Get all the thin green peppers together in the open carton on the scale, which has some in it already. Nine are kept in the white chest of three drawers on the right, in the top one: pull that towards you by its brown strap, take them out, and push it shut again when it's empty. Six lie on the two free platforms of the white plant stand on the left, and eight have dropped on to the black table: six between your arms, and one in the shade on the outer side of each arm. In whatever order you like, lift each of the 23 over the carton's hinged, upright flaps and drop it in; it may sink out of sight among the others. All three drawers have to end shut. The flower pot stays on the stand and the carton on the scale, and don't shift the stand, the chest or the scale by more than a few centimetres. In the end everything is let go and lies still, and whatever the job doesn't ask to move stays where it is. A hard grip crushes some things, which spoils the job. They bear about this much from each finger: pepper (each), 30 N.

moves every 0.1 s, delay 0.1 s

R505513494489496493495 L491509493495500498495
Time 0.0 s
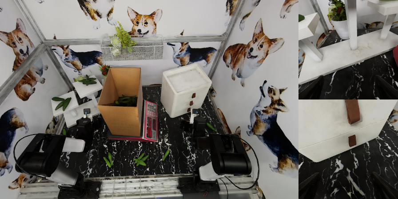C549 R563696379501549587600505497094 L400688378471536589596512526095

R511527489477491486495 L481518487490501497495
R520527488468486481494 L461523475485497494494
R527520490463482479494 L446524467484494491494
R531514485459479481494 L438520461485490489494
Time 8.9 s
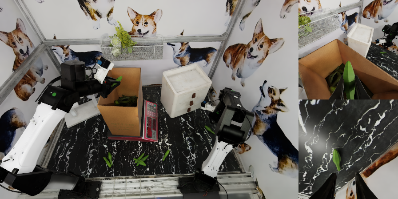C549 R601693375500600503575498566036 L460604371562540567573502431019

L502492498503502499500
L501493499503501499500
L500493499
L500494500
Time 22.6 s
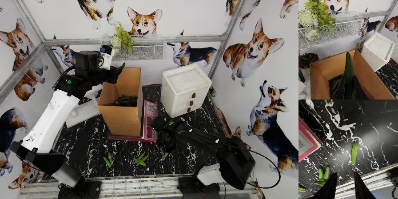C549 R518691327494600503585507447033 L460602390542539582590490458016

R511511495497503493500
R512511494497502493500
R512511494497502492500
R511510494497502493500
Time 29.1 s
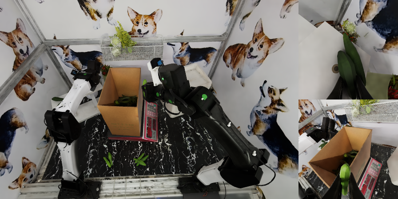C549 R487597360438538569578524557014 L401651419454565561537452580023

R432498516510485498500 L501504498498500500494
R442508512508487496500 L500504497498500500494
R458503505506489498500 L500504497498500500495
R468493500506491501500 L500504497498500501495
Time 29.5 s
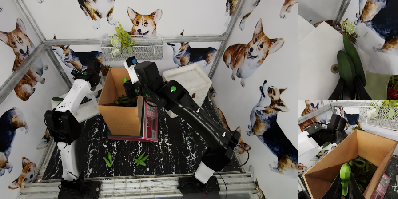C549 R470606367435542563574516565014 L401651419454565561537452579021

R479481496506493504500 L500504497498500501507
R486476493506495505500 L500503497
R490475492505495506500 L500503498
R492477492505496506500 L500502498
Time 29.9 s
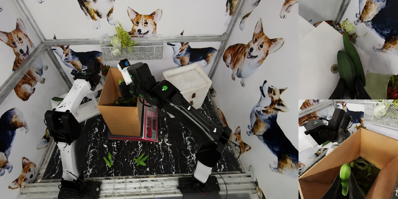C549 R465608368434543562572513568014 L401651419454565561537452579020

R493478493504496506500 L500502498
R493479493504496505500 L500503498
R494481493503496505500 L500502498
R495487495502497503500 L500502498
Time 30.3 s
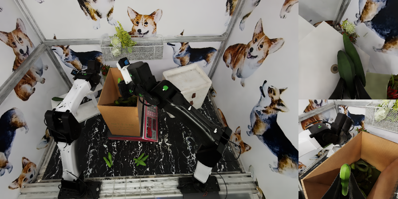C549 R464605367432540562571513569014 L401651419454565561537452579020

R497496497 L500502498
L500502498
R499503500 L500502498
R500504501 L500502498
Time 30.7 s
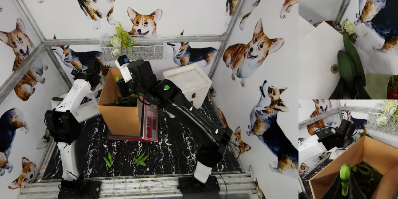C549 R463602366430537561569514571014 L401651419454564561537452579020

R500503501 L500502498
R500502500 L500502498
L500502498
R502502500 L500502498
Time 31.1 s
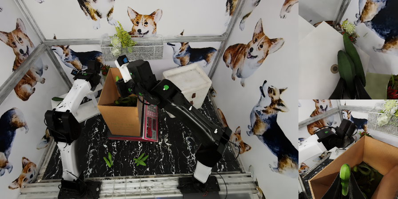C549 R463602366430537561569514571014 L401651419454564561537452579020

R501502500 L500502498
R501502500 L500502498
R501502500 L500502498
L500502498
L500502498
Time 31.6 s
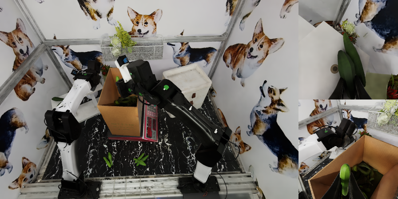C549 R463602366430538561569514571014 L401651419454564561537452579020

L500502498
R500500500500500500526 L502492498500504500500
R500500500500500500526 L503482498501507499500
R510499501500498501516 L509461495504513500500
